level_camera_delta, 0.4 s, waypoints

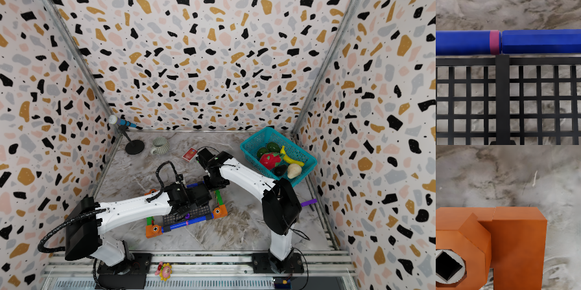R -2 769 396, -5 99 14, 95 0 30, 25. L -135 768 325, -14 88 46, 96 1 28, 8. Camera 889, 1 76 64, 100 -1 0

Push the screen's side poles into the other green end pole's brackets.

R515465500499500498501 L500500500501499499492
